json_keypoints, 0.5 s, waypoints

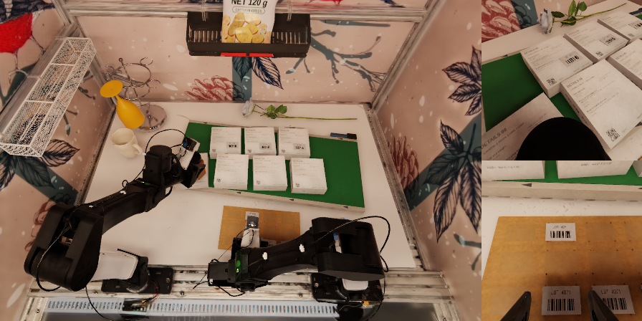R 124 -21 45, 73 -4 -68, -7 -100 -1, 54. L 345 160 126, 69 -49 -53, -57 -82 1, 42. Camera -128 10 886, 54 1 -84, 3 -100 1
{"right": {"points": [35.9, -15.5, 127.0, 126.4, 16.2, 45.9, 121.2, -57.9, 45.1]}, "left": {"points": [261.9, 218.1, 189.6, 327.3, 134.1, 126.2, 362.7, 185.3, 125.5]}}

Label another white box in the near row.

{"right": {"points": [34.6, -18.1, 125.5, 125.2, 11.2, 43.6, 120.0, -62.3, 44.7]}, "left": {"points": [261.0, 218.6, 182.0, 339.6, 153.6, 118.0, 350.9, 170.6, 117.9]}}
